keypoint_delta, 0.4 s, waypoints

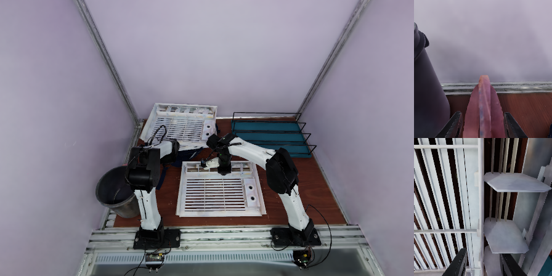R 77 804 426, 0 100 -1, 0 1 100, 35. L -357 743 449, -96 28 3, 3 0 100, 42. Camera 861, -1 78 63, 100 1 0

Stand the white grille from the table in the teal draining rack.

R513498500497499498497499507 L500500500500500504500500496
